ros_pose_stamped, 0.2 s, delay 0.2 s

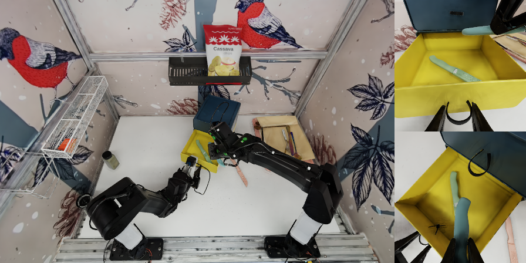R 345 -11 194, 53 26 -80, 28 -95 -12, 17. L 309 67 117, 85 -45 -27, -47 -88 0, 29. Camera -125 66 884, 64 0 -77, -1 -100 0
right_pose: {position: {x: 0.3454, y: -0.0114, z: 0.1937}, orientation: {x: -0.942, y: -0.119, z: -0.296, w: 0.100}}
right_gripper: {position: 0.0172}
left_pose: {position: {x: 0.3088, y: 0.0667, z: 0.1165}, orientation: {x: 0.774, y: -0.194, z: 0.585, w: 0.146}}
left_gripper: {position: 0.0295}

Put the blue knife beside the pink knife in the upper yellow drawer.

right_pose: {position: {x: 0.3656, y: 0.0128, z: 0.2131}, orientation: {x: -0.931, y: -0.133, z: -0.308, w: 0.144}}
right_gripper: {position: 0.0000}
left_pose: {position: {x: 0.3086, y: 0.0668, z: 0.1165}, orientation: {x: 0.773, y: -0.194, z: 0.586, w: 0.146}}
left_gripper: {position: 0.0125}
